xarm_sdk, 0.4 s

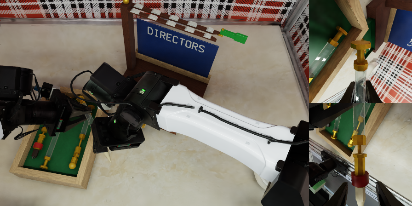R 190 92 170, -14 44 -89, 26 -85 -47, 42. L 299 160 131, 28 -74 -61, 49 -43 75, 14. Camera -6 0 755, 47 -4 -88, -2 -100 3
right.set_servo_cartesian([190.1, 92.4, 169.5, -152.3, 0.1, 17.2])
right.set_gripper_position(415)
left.set_servo_cartesian([298.6, 159.9, 131.3, 128.9, 14.2, 31.6])
left.set_gripper_position(136)

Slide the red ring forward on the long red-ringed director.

right.set_servo_cartesian([200.1, 86.4, 191.0, -151.8, -0.6, 17.2])
right.set_gripper_position(413)
left.set_servo_cartesian([297.7, 158.0, 132.4, 128.4, 14.3, 30.9])
left.set_gripper_position(0)
